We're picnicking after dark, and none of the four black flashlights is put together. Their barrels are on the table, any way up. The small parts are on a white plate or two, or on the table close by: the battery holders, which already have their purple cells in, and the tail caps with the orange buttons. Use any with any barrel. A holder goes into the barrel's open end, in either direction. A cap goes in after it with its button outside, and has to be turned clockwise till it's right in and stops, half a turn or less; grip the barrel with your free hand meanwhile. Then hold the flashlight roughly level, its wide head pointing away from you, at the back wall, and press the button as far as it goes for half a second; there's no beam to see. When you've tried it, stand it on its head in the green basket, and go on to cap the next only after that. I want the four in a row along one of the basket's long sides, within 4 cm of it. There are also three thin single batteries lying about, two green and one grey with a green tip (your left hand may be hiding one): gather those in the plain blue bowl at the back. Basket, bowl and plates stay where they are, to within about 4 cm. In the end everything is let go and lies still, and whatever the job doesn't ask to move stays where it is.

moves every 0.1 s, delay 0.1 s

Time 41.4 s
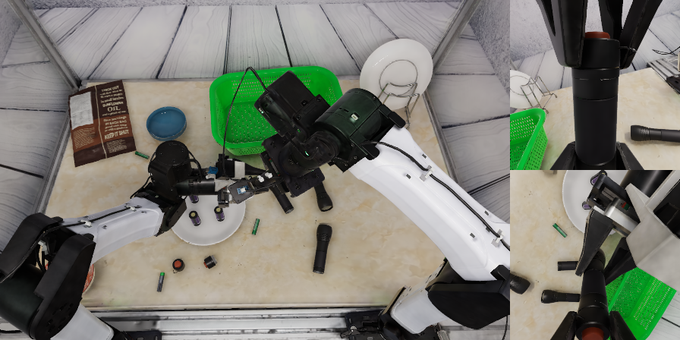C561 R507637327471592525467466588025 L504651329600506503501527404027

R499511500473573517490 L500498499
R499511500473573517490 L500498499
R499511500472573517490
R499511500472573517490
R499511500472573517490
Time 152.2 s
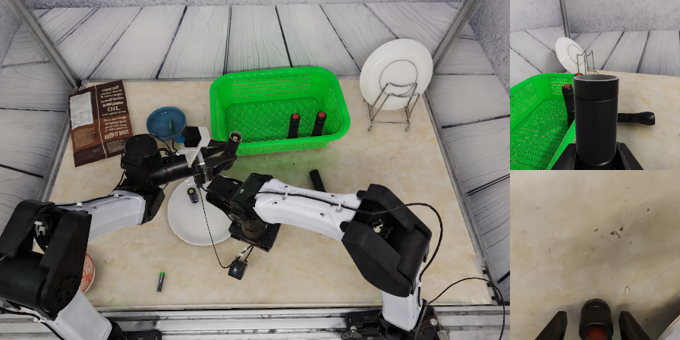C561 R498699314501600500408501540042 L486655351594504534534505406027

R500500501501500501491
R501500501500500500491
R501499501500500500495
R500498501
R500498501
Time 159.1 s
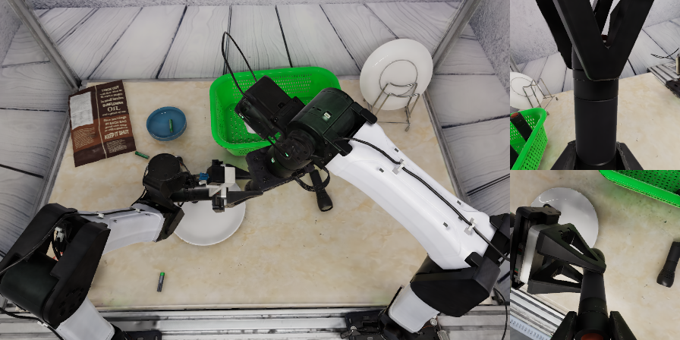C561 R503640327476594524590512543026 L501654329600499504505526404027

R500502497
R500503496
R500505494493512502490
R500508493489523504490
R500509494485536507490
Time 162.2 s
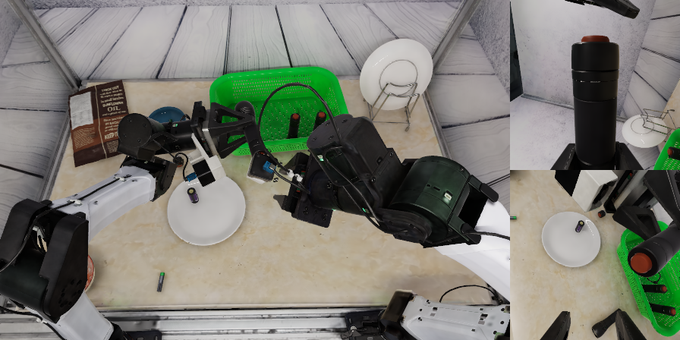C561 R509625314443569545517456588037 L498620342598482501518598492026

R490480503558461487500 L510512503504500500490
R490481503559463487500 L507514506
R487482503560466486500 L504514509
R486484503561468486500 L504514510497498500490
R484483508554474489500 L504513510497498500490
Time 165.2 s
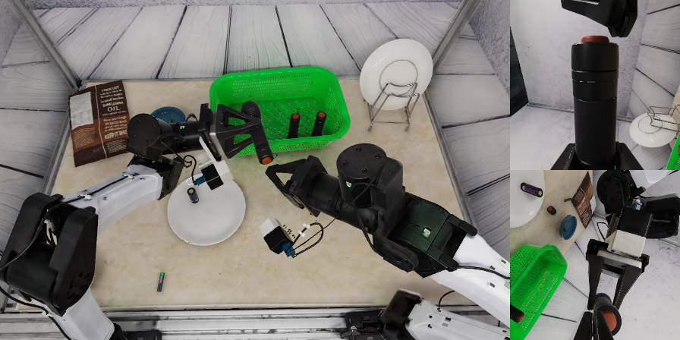C561 R504625323427537558456410501000 L501623343598482500518598495027

R499489500
R499490499 L501499498
R499490499 L503499497
R499492499 L506499494500502500490
R499495499 L510499490500503500490
R501497504501502500500 L513499482502507501490
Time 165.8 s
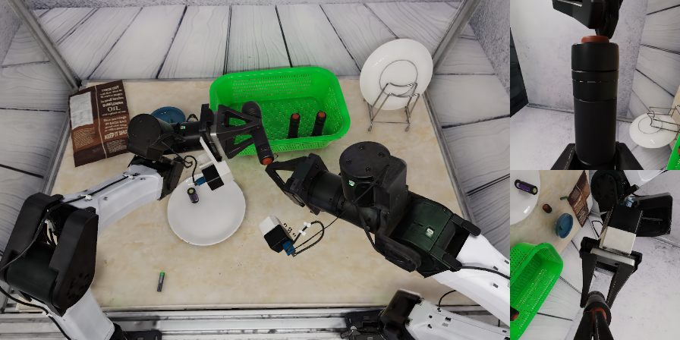C561 R504622323427535558456410499000 L501624342598482500518598495027

R504497509502505500500 L514499476503509501490
R506498514502507500500 L515498467506513502490
R507499518503509499500 L516497459508517503490
R506500518503509499500 L517496457509517503490
R506501518502509499500 L517496456509517503490
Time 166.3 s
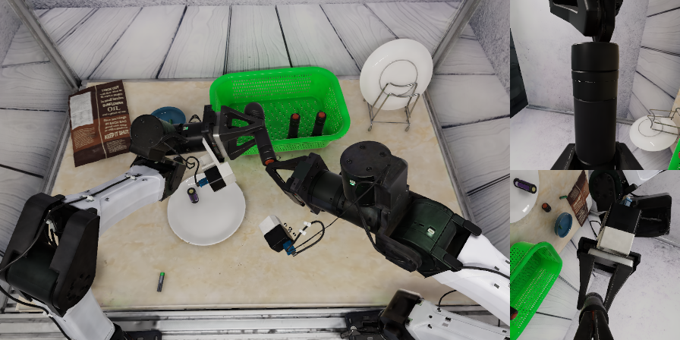C561 R504622323427535558456410499000 L502623342598482499518598495027

R506501518502509499500 L517496456509517503490
R506501518502509499500 L517496456509517503490
R506500517502509499500 L517496457509517503490
R506500518503509500500 L517496457509517503490
R506500518503509500500 L516496457509517503490
R506501518503509500500 L516496457509517503490
R506501518503509500500 L516496457509517503490
R506501518503509500500 L516496457509517503490
R506501518503509500500 L516496457509517503490
R506501518503509500500 L516496457509517503490
R506501518503509500500 L516496457509517503490
R506501518503509500500 L516496457509517503490
R506501518503509500500 L516496457509517503490
R504502514502506500500 L515496463507514502490
R502503510501504500500 L513496468506512502490
R500503504500501500540 L507497481504507501490
R498502499499498500540 L501497494501502500490
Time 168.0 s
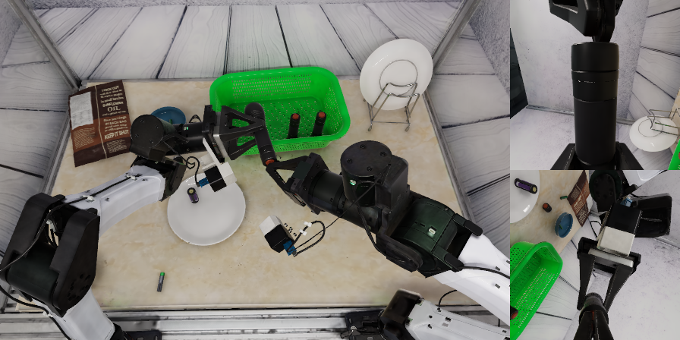C561 R504622323426535558456410499015 L503623342598482499518598495027

R498501500500499500537 L497498500501500500490
R498500499500499500513 L489498510499495499490
R494498505500499502507 L489499510500495499490
R490496512501498503500 L491499508500496499490
R487499525 L496499504
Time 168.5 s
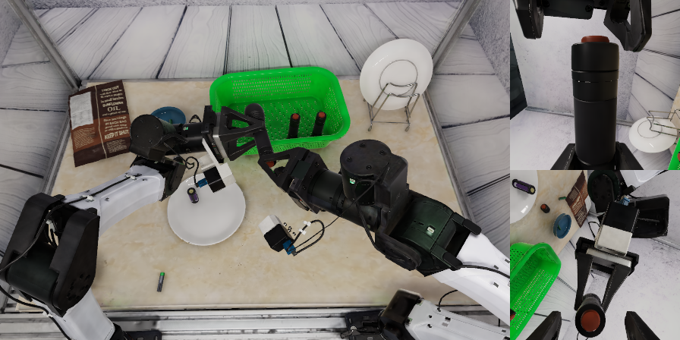C561 R503621324425534557457410498052 L502624342598482499517598495027

R486502534 L498499502
R489505532500500500500 L498499502
R492505525500500499500 L498499502
R496502512500500499495 L498499501
R498499505500500500495 L498499501
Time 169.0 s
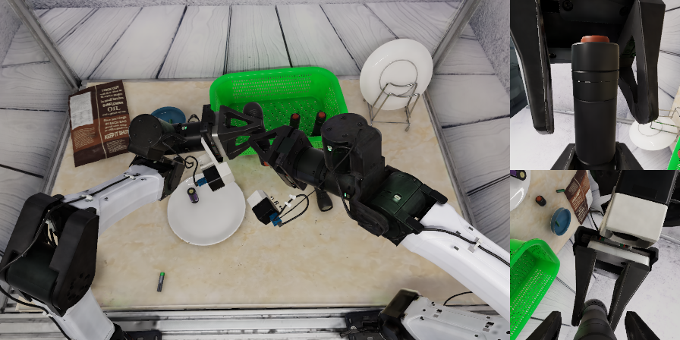C561 R499624336427535558456410499051 L502623342598482499518598495027

R499499501500500500491
R499501501500500500493
hold
R500502501
R500503501
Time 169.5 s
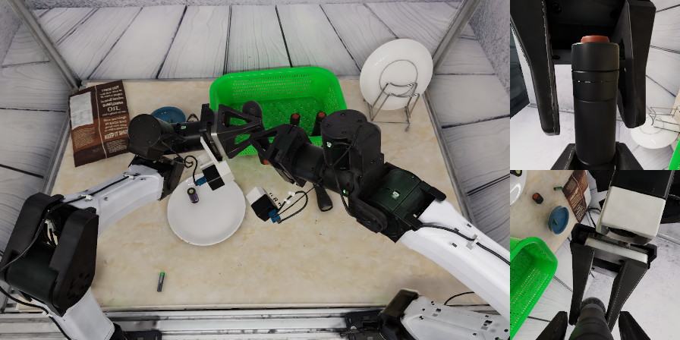C561 R499623336426534558457410498041 L501623342598482500518598496027

R500503501
R500502500499500500494
R500502500499500500494
hold
hold
hold
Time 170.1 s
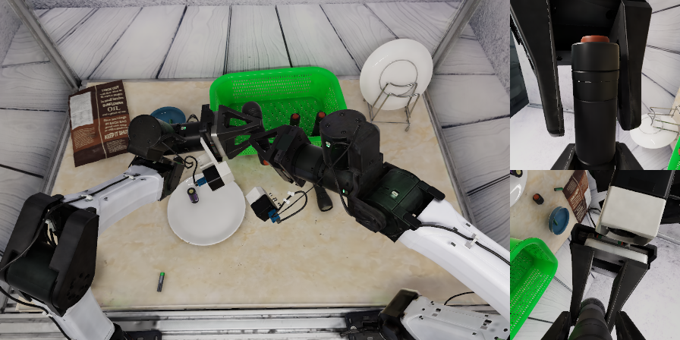C561 R499624336426535558456410498036 L501624342598482500518598496027

hold
R500501500500500500465
R500501500500500500465
R500500500500500500474
R500500500500500500474
R500500500500500500474
L500500499500501501522
L500500499500501501522
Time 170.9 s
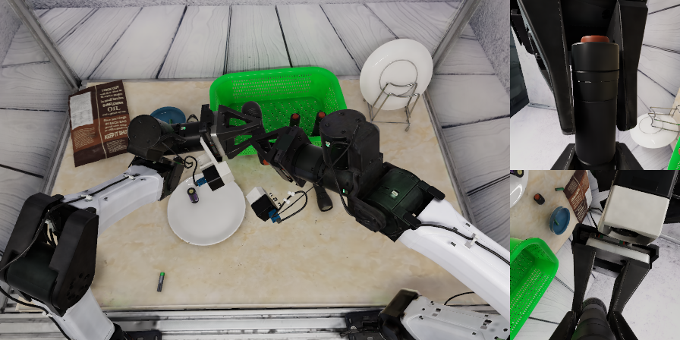C561 R499624336426535558456410499027 L501623342598482500518598496027

L500500499500501501520
R500498500 L501503501
R501497499 L501506502
R501497499 L501505502
R501497500 L501505502
R501497500 L494504498502502501500
R501497499 L487502494506503500500
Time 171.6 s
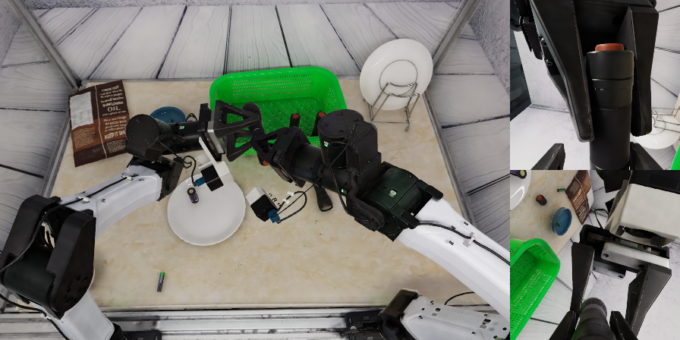C561 R499625336427536558455410500027 L501622342598482499518598497047

R501497501499501501490 L477506497503501500500
R501498504498502502490 L470511500498500500500
R504502517487511504490 L476516515483495498500
R505503531478519507490 L487519527469491496500
R505504545468529513490 L497525541454486492500
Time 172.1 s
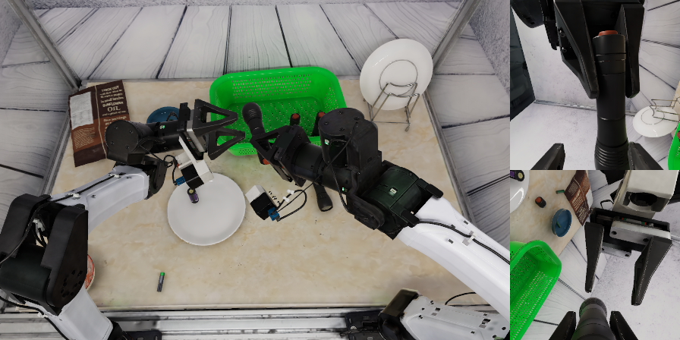C561 R499625339428539558459409510027 L490623345598481504519598493047

R507504553462537517490 L500531553443481489500
R508506554459542521490 L496537561438476487510
R508508552458545524490 L493543564435473486510
R507513548459547526490 L486550563435470485506
R507516546460549527490 L481553559436467484500
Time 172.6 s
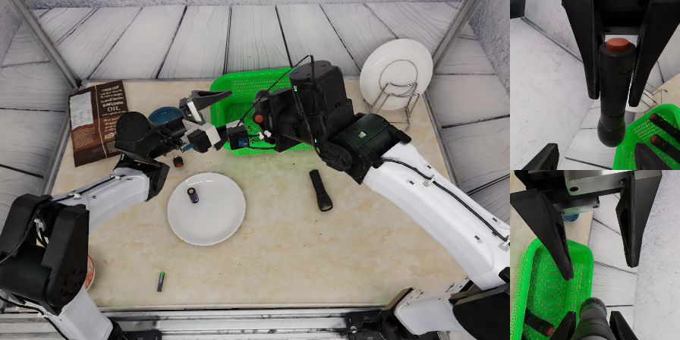C561 R500627361447553566499422562027 L489630363589484543540572443057

R507519543463550529490 L474555551439464483500
R508521541465552529490 L468554544442461483500
R511524537468554530490 L461552532446458483500
R512524535471556529490 L456547523450455483500
R515527531474558529490 L452545510455452485500
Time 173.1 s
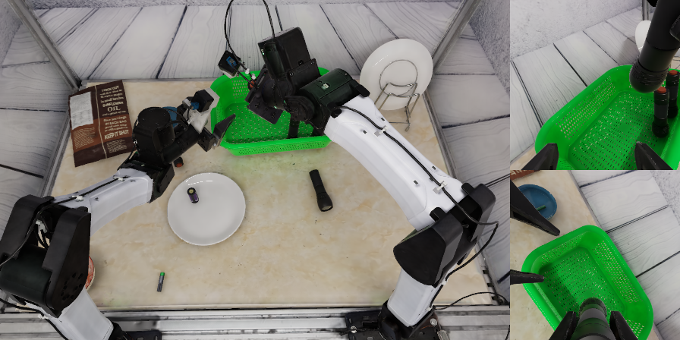C561 R499634378467566568563462568027 L478653379558519579578514439057

R518529528477560528490 L449547501459450486500
R521531523481556524490 L445554486462447490500
R521533520485551521490 L442560475463445494500
R520530511489537512490 L444559465469447498500
R518525504492525505490 L446555460474450502500
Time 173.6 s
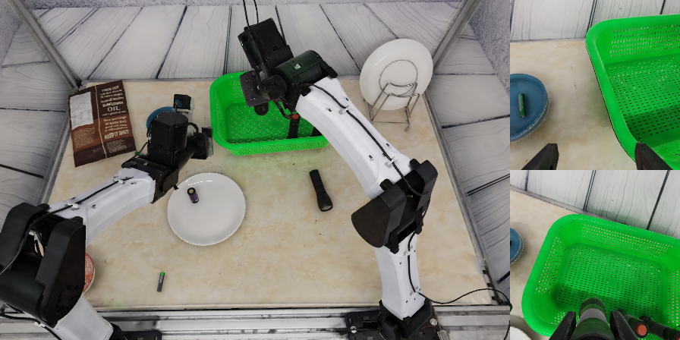C561 R502643387485573567597496526027 L461672376514555582599489490057

R514515500496515501490 L455548468481461505500
R510507500498509499490 L463545477486470507500
R508506500499506497490 L476533488491481506500
R507506500499504496490 L487521494495489504500
R507506500499503496490 L494508499499494502500
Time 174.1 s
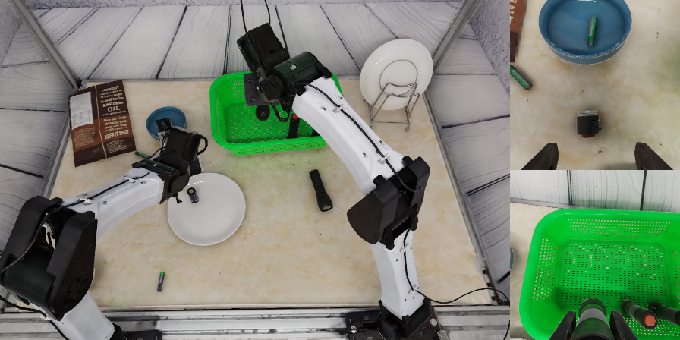C561 R504646388490575565599503512027 L447687366480572566595497531057

R507506500499503496490 L498502502501496501500
R506506500499503496490 L499502502501498502500
R504505500499502497490 L500502502
R502504500 L500503502
L501503501
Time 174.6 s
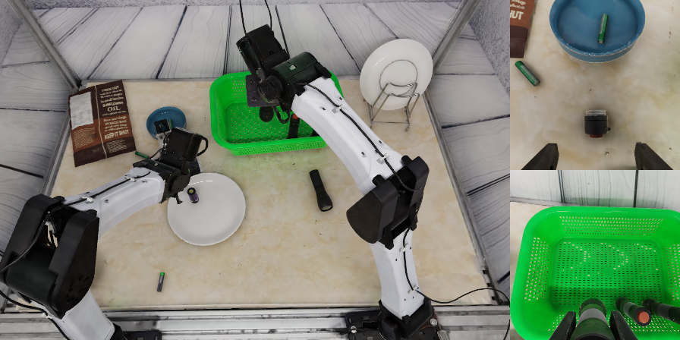C561 R506648388495576564600499509027 L445688367476572565594499535057

R499498501 L502502500
R499496501 L502501500
R499497501
hold
hold
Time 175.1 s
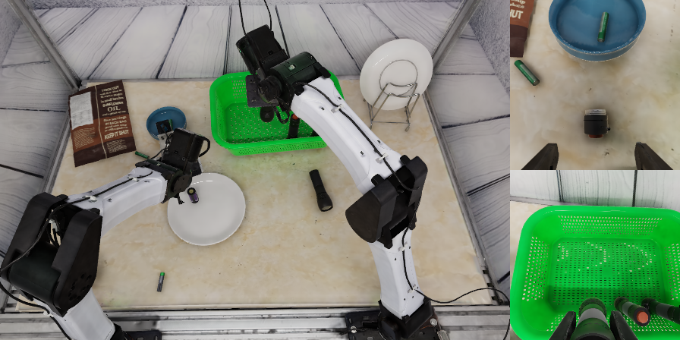C561 R506647388495576565600499508027 L446689366476572565594500535057

hold
R494509507503499502490 L500504511504499498500
R490517513506499505490 L500508521508499496500
R490531511507500505490 L496519520505499497500
R493531506508500506490 L493525515501499499500
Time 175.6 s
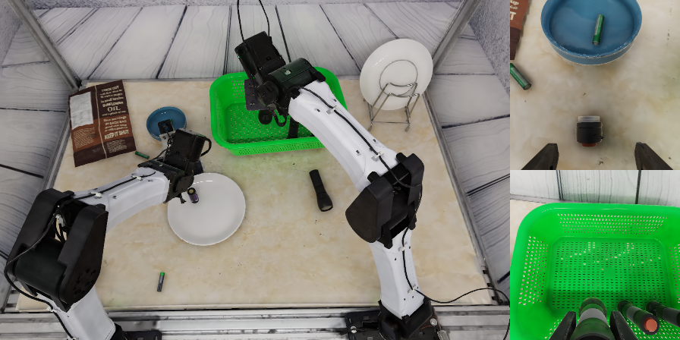C561 R505655389495577564600499508027 L447691369477570568594497535057

R496519499511500508490 L490523508498499500500
R497505497514500511490 L492520504497500501500
R499501496511500508490 L496511503
R499504496506500505490 L499506502
R497505500503500503490 L499502502500501499492
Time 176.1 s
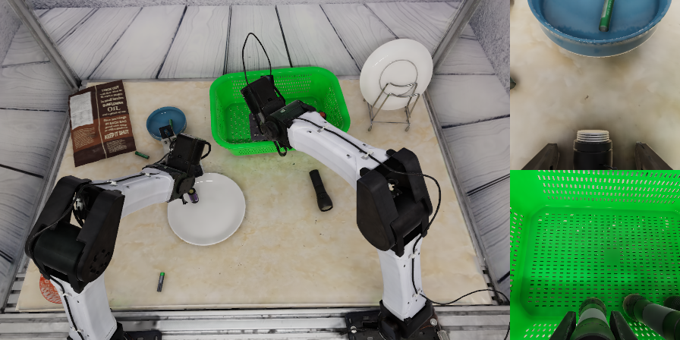C561 R507677386496577563600499508027 L444700371475571566593499537057

R497508499501500501490 L498501501499501499492
R497508500 L498502500499501500487
R497511499 L498502500499501500491
R498511498499499500490 L498502500499501500487
R499511497 L498502500499501500491
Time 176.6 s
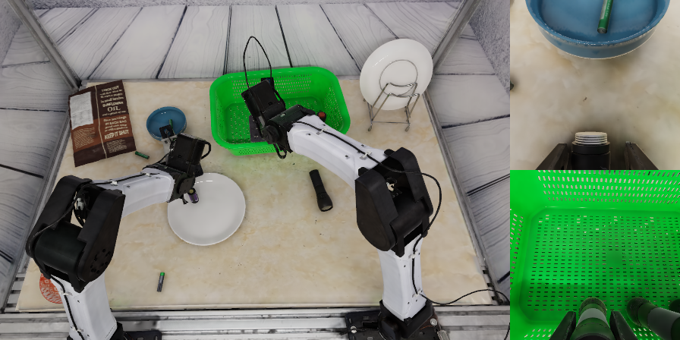C561 R507678386495577564600499508027 L444699372475571566593499537038

R498509498499500500518 L498502500499501500462
R498507498499499500518 L499502500499501500466
R498507498500499500516 L500502500499501499475
R499508497 L501502499499501500475
R500509496 L500502499499501500476
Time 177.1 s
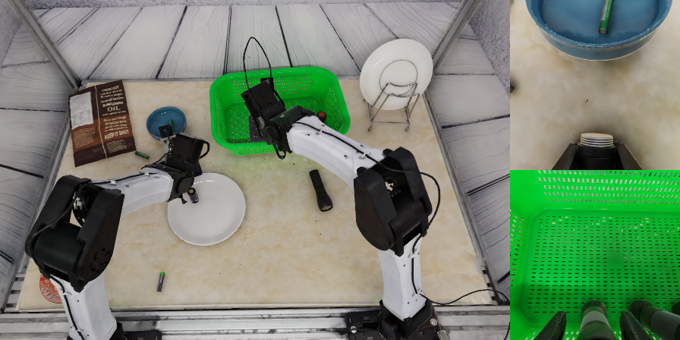C561 R507678387495576565600500508044 L444700372475571566593499536025

R501509494
R504501488496500497500 L501491501502500499490
R506493482494500495500 L501481502504500498490
R508471474494500495500 L509466502505505500490
R509448468495500496500 L517451503506510503490
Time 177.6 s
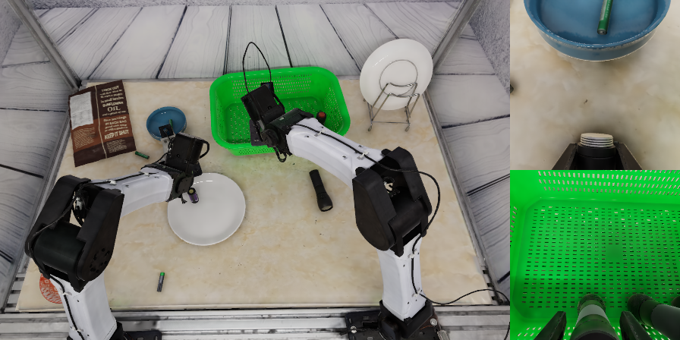C561 R508682383498579561600496508044 L444699372476571566594499535025

R511430464499498501500 L533451496500522513490
R515422461502496505500 L548457491494532521490
R531447452498494504500 L558469482488542529490
R545482443492492501500 L557479473484546535490
R555519437485492497500 L549484465483547538490
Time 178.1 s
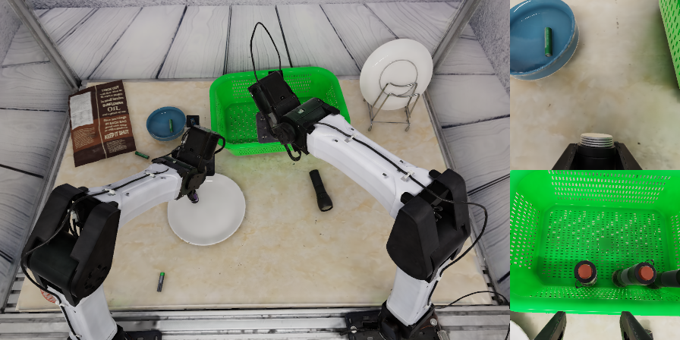C561 R514660368492579561599500513044 L462689369486572568597522496025

R560536439482493496500 L545484463483548540490
R557540441482494497526 L541484460484549540490
R553538441483495498526 L537484459484550540490
R543535447487495501514 L532487455484550540490
R536534454489495502500 L528488454484551540490
